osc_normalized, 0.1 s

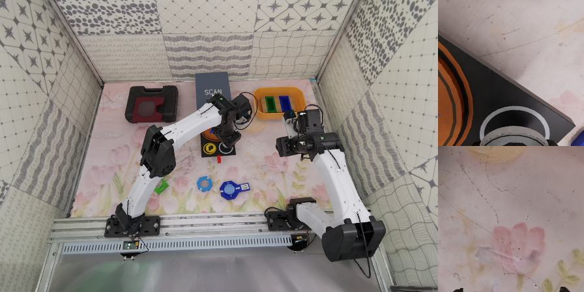R 234 -277 187, 48 11 -87, 21 -98 -1, 62. L 297 -66 116, 7 -10 -99, -78 -62 0, 46. Camera -187 -10 941, 49 -2 -87, -4 -100 0

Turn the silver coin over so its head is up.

[-0.004, 0.000, -0.005, -0.001, 0.009, 0.000, -0.37, -0.003, 0.002, -0.003, 0.005, 0.002, 0.000, 0.10]
